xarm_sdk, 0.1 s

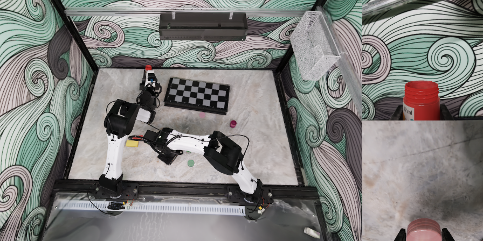R 158 60 26, -1 -3 -100, 82 -57 1, 34. L 570 192 175, 96 13 25, 19 -95 -23, 32. Camera -140 -16 995, 46 3 -89, 3 -100 -2
right.set_servo_cartesian([158.3, 60.0, 26.0, 179.3, 1.9, 55.2])
right.set_gripper_position(309)
left.set_servo_cartesian([570.4, 191.7, 174.9, -42.1, -70.0, -128.2])
left.set_gripper_position(294)

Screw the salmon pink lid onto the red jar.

right.set_servo_cartesian([170.5, 24.6, 105.8, 178.0, -1.5, 65.5])
right.set_gripper_position(0)
left.set_servo_cartesian([563.8, 166.6, 174.8, -42.1, -70.0, -130.6])
left.set_gripper_position(0)
